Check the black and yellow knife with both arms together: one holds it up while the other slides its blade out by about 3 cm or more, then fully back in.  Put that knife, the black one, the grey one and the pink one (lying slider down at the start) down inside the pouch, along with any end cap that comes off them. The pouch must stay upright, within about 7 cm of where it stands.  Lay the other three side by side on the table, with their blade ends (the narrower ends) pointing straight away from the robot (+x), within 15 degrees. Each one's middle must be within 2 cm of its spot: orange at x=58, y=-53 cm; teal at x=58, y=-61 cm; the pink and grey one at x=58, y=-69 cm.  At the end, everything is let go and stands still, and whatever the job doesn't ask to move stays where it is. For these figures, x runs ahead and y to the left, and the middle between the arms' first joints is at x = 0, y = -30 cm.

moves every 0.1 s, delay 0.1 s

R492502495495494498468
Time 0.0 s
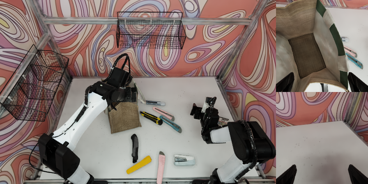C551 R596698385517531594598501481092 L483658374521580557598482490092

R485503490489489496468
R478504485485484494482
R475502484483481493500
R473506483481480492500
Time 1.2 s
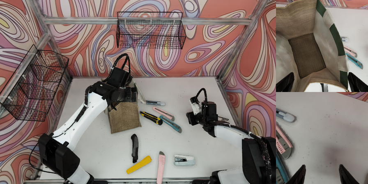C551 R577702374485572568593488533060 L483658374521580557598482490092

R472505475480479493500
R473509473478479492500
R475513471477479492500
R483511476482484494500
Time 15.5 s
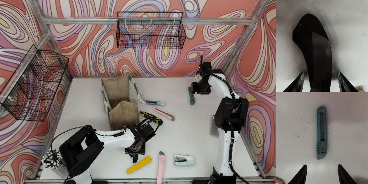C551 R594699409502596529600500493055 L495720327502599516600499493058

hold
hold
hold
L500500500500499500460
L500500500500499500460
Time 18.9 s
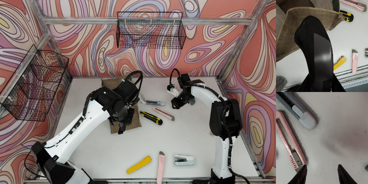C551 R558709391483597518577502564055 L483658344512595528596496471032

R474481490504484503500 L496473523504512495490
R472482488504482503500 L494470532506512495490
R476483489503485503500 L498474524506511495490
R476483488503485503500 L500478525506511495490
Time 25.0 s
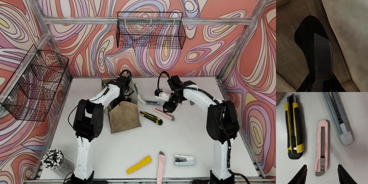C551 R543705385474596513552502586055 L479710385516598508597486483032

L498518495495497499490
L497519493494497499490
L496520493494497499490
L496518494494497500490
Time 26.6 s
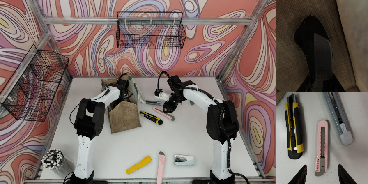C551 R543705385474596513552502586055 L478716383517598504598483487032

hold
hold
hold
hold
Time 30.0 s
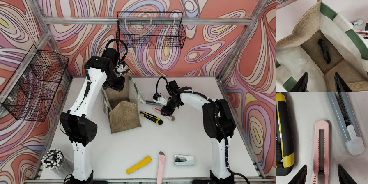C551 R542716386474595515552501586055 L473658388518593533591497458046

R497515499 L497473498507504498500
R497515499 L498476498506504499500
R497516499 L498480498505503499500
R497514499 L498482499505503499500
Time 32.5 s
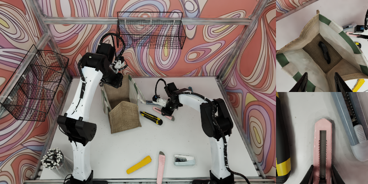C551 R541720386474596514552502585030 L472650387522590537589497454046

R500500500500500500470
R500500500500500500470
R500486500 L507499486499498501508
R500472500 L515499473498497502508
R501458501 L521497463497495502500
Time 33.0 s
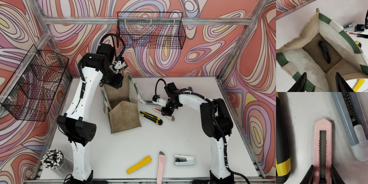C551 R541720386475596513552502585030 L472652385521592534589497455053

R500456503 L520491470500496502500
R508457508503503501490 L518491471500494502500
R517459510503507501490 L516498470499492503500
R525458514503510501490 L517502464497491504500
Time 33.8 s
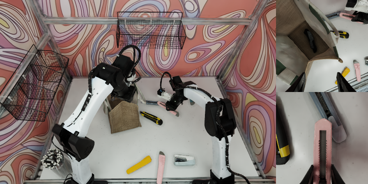C551 R549711390477597513562504578030 L486652363517594530591497459053

R529471518506513501490 L515506473498493503500
R530470521507513501490 L514508476500493503500
R531470522507513502490 L513513475500493503500
R534469524507515502490 L515518470499493503500
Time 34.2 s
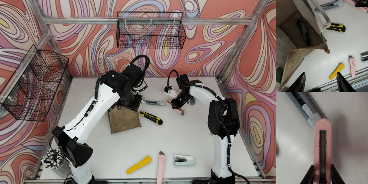C551 R559710393480597516572503569030 L492657354514596526592497462053

R528471521507512502490 L514511478501494502500
R531474521506513501490 L514513481502494501500
R532478521506512501490 L514516481502493501500
R536480523506513500490 L516522476501494502500
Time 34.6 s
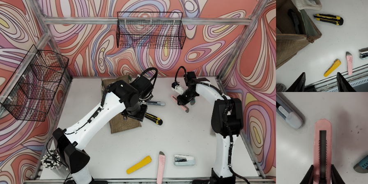C551 R569707398482596521581502559030 L497663345512596524593497464053

R529484519505511500490 L515515481502495501500
R531488519504512500490 L515516483502495501500
R529493519503513500490 L515517482502494501500
R532495522503515500490 L517521477501494502500
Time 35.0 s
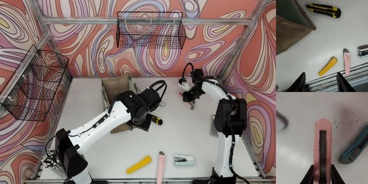C551 R578705402485595526587501549030 L503670337511597522594497466053

R526495518502512500490 L514516481502495502500
R530495520503513500490 L514517482502494501500
R534495521503514500490 L514520482502494502500
R538496523503516500490 L516525477501494503500
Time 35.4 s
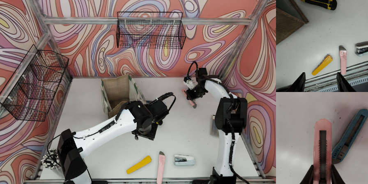C551 R586706407488595528593501538030 L508676329510597520594497467053

R533496519503514500490 L514520481501495502500
R534496519502514500490 L514523482501495503500
R534496520502514500490 L514528482500494504500
R539496524503516500490 L517534477500495505500
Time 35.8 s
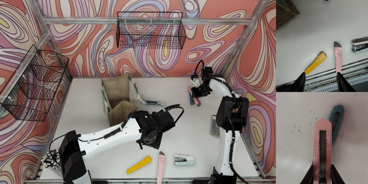C551 R596708412492595530597500524030 L513682322511597519595495469053

R532496517502513499490 L513530481500496505500
R534498514501514499490 L513529481500495504500
R533498515501514499490 L513529480501495504500
R535499519502516500490 L516534476500495504500
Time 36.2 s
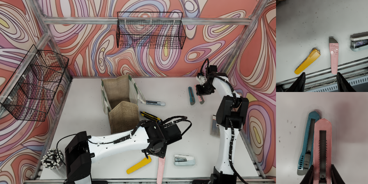C551 R605709417497595532599500511030 L519689315510598517596495471053

R528499514502513500490 L512530479500496505500
R523504508499509500490 L510529482501496505500
R516507503498506500490 L509525484501495504500
R513507505498503500490 L508525483501496504500
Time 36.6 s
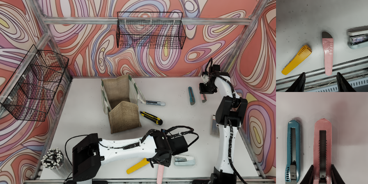C551 R612712421500595532600500500030 L524697308509598516596495472053

R511508502498502500490 L506525484501497505500
R510505503498502500490 L504522487501497505500
R510502502 L502520490501497505500
R510499503 L500517492501497505500
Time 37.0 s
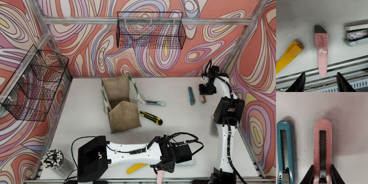C551 R613717422499596529600501500030 L527701303509598515596495474053

R509499501 L497514494501498506500
R508500501 L495511496501499506500
R507502502 L494510497501499506500
R507505502 L494509498501499506500
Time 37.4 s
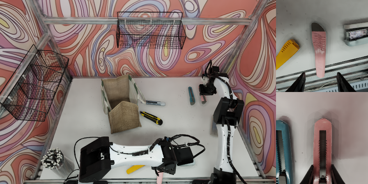C551 R613718421499596528600501499030 L528703302509598515597495475053

R507504503 L494509498501499506500
R507501504 L494509498501500506500
R507498504 L495507498501500505500
R507497503 L496502500502500503500
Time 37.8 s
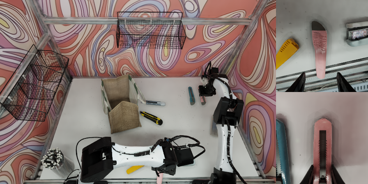C551 R613720421499596528600501499030 L528705301506599515597498475053

R507497501 L497499501
R507496500 L498498502
R507496500 L499498502
R506497500 L500498501
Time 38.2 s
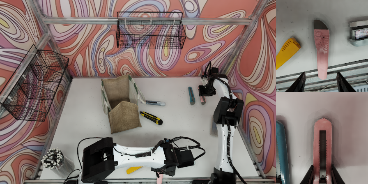C551 R613720422499596529600501499030 L527705301504599516597500475053

R505497500
R505496500 L501498500
R504496500 L501499500
R503496500 L502499500
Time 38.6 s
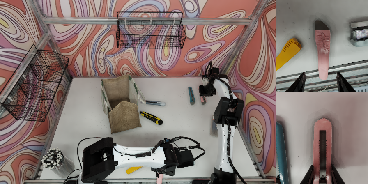C551 R614720422499596529600501499030 L527705302504599517597500475053

R502497500 L501499500
R498497501 L502499500
R495497501
R496497501
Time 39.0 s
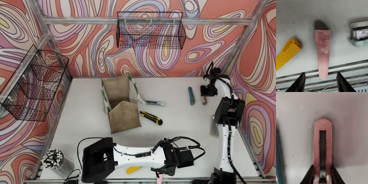C551 R616720421500596529600501497030 L527705302504598517597500475053

R497497501
R498497501
R498497501
R498497501
R498497501
R498497501
R498497501
R498497501
R499497501
R499497501
R499497501
R500498501
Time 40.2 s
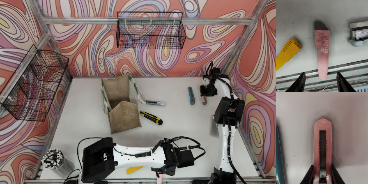C551 R615720421500596528600501498030 L527705302504598517597500475053

R501498502
R502498502
R502498502
R502498502501500500522 L501513501
R501498502501500500522 L503527502
R501483501503500499519 L502534502
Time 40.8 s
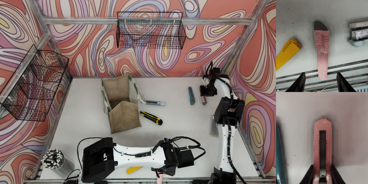C551 R615720421500596529600501498050 L528705302507598517597498475053

R501472498504500499500 L498538502
R501463497505500499500 L497533502
R501468497504500499500 L498522502
R501476495 L497518502
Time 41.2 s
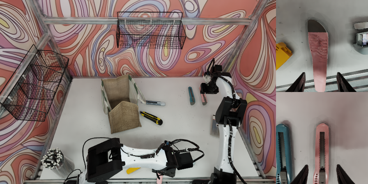C551 R616709422501594535600499498051 L529714302506598517597499475053

R500487491 L495517501
R500492489496500500500 L492518501499501503500
R501488491 L491519501499501504500
R501487493 L491517501499501504500
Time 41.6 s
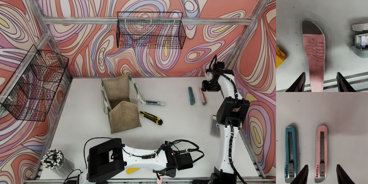C551 R615705421501594534600500498051 L530716302507598517597497475053

R501488493 L492516500499500504500
R501491493 L491515500499500504500
R501490493 L490515500499500504500
R502488494 L490515500499500504500
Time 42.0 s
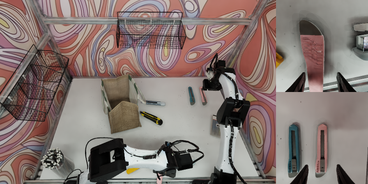C551 R615701420501594534600500498051 L531717302508598517597497475053

R502492494 L490515500499500504500
R502497494 L490514500499500504500
R501497495 L490513500499500504500
R502497496 L489512500499500504500
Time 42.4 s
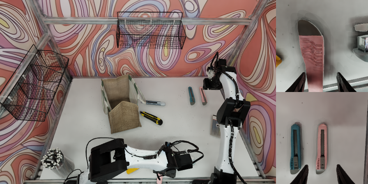C551 R615700420501594534600500498051 L531718302508598517597497475053

R502498497 L489512500499500504500
R502499497 L489512500499500504500
R502499497 L491510500499500504500
R501498497 L495506500
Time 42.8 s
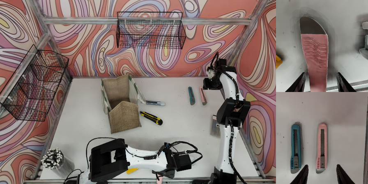C551 R615700420501594533600500498051 L529720302506598517597499475053

R501498498 L498502501
L498502501
L498502501
L499502501
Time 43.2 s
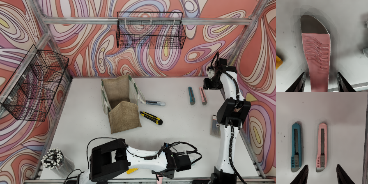C551 R615699419501594533600500498051 L529720302505598517597499475053

L499502501
L499502501
L499502501499500500460
L499502501499500500460
L498502501499500501464
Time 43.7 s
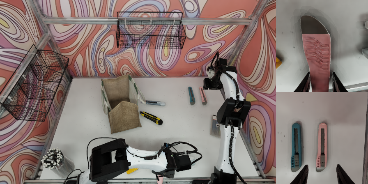C551 R615699419501594533600500498051 L529720302506598517597498474030

L497502500499500501470
L496502500499500501470
L497502500499500501470
R490502498501495501500 L496487500
R480502497502490502500 L495472500
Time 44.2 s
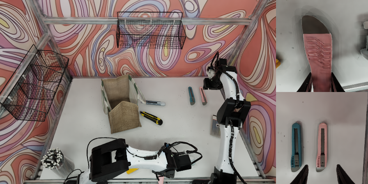C551 R615699419501594533600500499051 L529720302506598517597498474030

R472502495502486502500 L495457500
R475497503504488502500 L499457500
R471497505506486502500 L500450507501500496490
R469499503505485503500 L497447514502501495490
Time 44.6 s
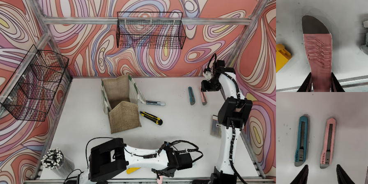C551 R609699417497594533600500509051 L527714302502599516596502474030

R466502499504483504500 L494443520503502495490
R472499502504487503500 L496451516503502495490
R471499502504486503500 L495451517504503495490
R469500501504485504500 L493452520505504496490
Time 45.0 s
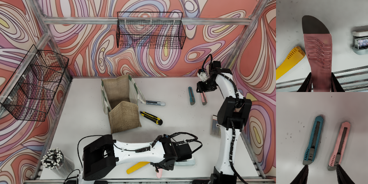C551 R601700416491594533597501522051 L526703307504599517596501473030

R465501498504483504500 L492447526505503496490
R471501499503487504500 L495453523505502495490
R470500499504486504500 L493452523506503495490
R469500499504485504500 L489452522506504496490
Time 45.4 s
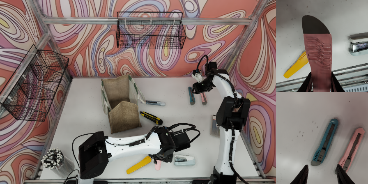C551 R594700415485593533594503535051 L524695314505598518596500471030

R465502497504483504500 L488447527507504495490
R471501498503486504500 L491453523507503495490
R469501498503486504500 L488453523507503495490
R469501497503485504500 L485454523507504496490
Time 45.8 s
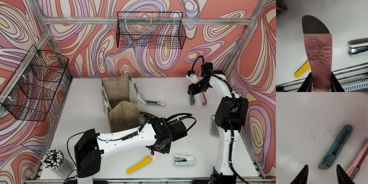C551 R586700414479592533588504547051 L521686321507598520595500469030

R465501495503483504500 L482450528507503495490
R470501496502486504500 L486455523507502495490
R469501496503486504500 L485455523507502495490
R468501495503485505500 L482456523507502496490
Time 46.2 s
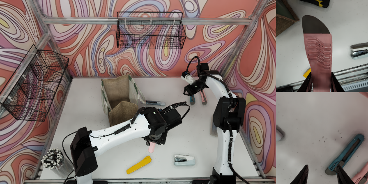C551 R578701413473591531581504559051 L516678328507597522595500468030

R465502494502483505500 L478454528507502496490
R470501496502486504500 L482460522507501496490
R469501495502486504500 L481459521507502495490
R468502495502485505500 L479458521508502496490
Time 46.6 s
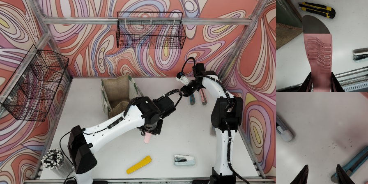C551 R570701412468590529572504569051 L511672336507597524595501468030

R465503494502483505500 L476454526508502495490
R471504495501486505500 L480459522508501495490
R469505494500485504500 L480460520508502495490
R468506494500485504500 L479460519507503496490
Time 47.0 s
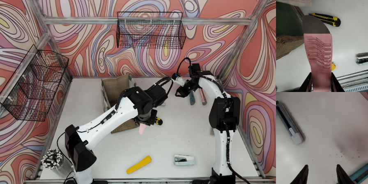C551 R563699411462589527562503578051 L505665345507596527595501469030

R464508493500483505500 L477455524508502495490
R470515492497486504500 L481461520507502495490
R470519491496485504500 L482469519506502497490
R469522491496485504500 L482474520505503498490
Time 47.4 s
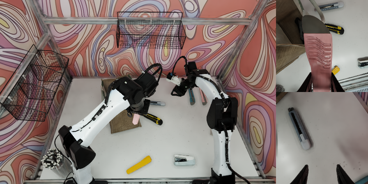C551 R555696411457587526551500586051 L498656352509594532595501469030

R465523489496483504500 L479472527505503497490
R470523489495486503500 L484477523505502497490
R469521489495485503500 L484482523504503498490
R470521489495485503500 L483485524504503499490
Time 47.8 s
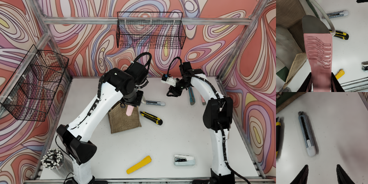C551 R547697410453586521539499592051 L490651361509593535595502470030

R467522488495483504500 L480484531504503499490
R472523487494486503500 L483486525505502499490
R471524486494486503500 L484489524504503499490
R470523485494485503500 L484493525504503500490
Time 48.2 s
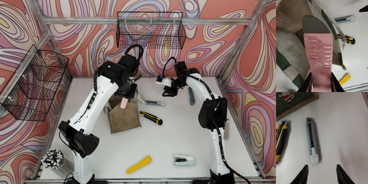C551 R539697409450585517526497596051 L483650370507593536595504470030

R468522486494484503500 L482493531505503500490
R472523486494486503500 L484494527505502500490
R481524486493490503500 L488493523505502499490
R491524486491495502500 L492491519506503498490
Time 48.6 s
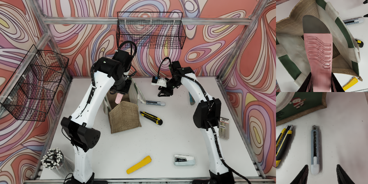C551 R531697408447584512514495599051 L477652378505593535595507470030

R495523490492497502500 L493489519506502498490
R495522492492498501500 L493490518506501498490
R495522493492498502500 L496489517506501498490
R495522493492498502500 L498490513505502498490
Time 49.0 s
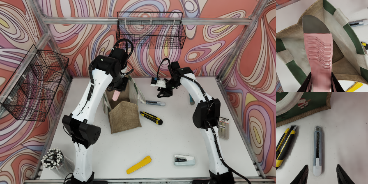C551 R531697408446584510512496599051 L474653383504593536595508469030

R496521493493499501500 L498489512505502498490
R498513494495499501500 L498489511505501498490
R498504497 L497490510505501498490
R499501498 L498490510505501497490
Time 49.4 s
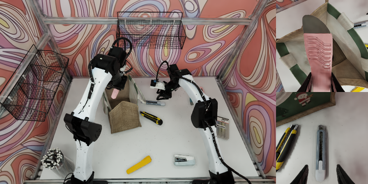C551 R530702406445583505511502599051 L472653386503593537595509469030

L499490508505501497490
L501489507505501497490
L504489506505501497490
L505489505505501497490
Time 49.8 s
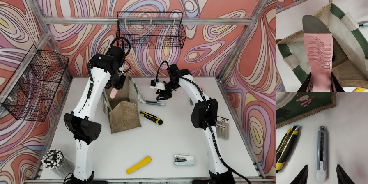C551 R530702406444583504511502599051 L471654387503593537594509469030

L504488504505500497490
L504488504505500497490
L504489504505500497490
L503492503504500497490
